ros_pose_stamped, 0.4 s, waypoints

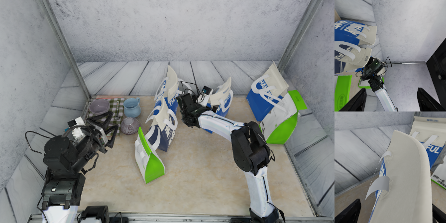R 510 -157 198, 73 -64 -25, -65 -76 1, 91. L 240 233 383, 88 -47 -1, 1 0 100, 70. Camera -142 41 870, 66 1 -75, 1 -100 -1
right_pose: {position: {x: 0.5105, y: -0.1572, z: 0.1983}, orientation: {x: 0.742, y: -0.272, z: 0.572, w: 0.219}}
right_gripper: {position: 0.0908}
left_pose: {position: {x: 0.2403, y: 0.2329, z: 0.3828}, orientation: {x: 0.608, y: 0.364, z: 0.362, w: 0.605}}
left_gripper: {position: 0.0705}

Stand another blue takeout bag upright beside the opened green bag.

right_pose: {position: {x: 0.5105, y: -0.1572, z: 0.1984}, orientation: {x: 0.742, y: -0.272, z: 0.572, w: 0.219}}
right_gripper: {position: 0.0735}
left_pose: {position: {x: 0.2403, y: 0.2329, z: 0.3828}, orientation: {x: 0.608, y: 0.364, z: 0.362, w: 0.606}}
left_gripper: {position: 0.0700}
